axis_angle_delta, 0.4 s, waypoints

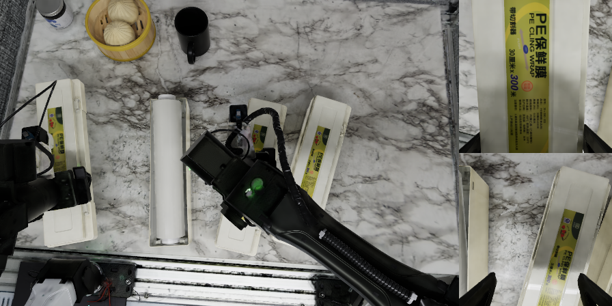R 270 -10 139, 44 4 -90, 10 -99 1, 84. L 197 332 140, 32 10 -94, 24 -97 -3, 83. Camera 143 -1 780, 21 2 -98, 7 -100 0

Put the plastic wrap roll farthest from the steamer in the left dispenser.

right position: 3.7 12.2 0.2; rotation: 0.38 -0.93 -0.04 8.8; gripper: 7.5
left position: 0.3 1.8 0.9; rotation: -0.13 0.00 -0.99 8.1; gripper: 7.0
